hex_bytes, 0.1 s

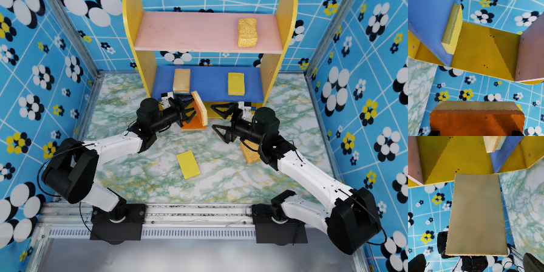R 34 630 423, -84 17 52, 7 98 -20, 93. L -36 654 503, 82 7 57, -6 -98 21, 56. Camera 899, 0 87 49, 100 0 0

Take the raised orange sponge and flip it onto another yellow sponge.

7F08048928007F77FA0258008008008008008008C7
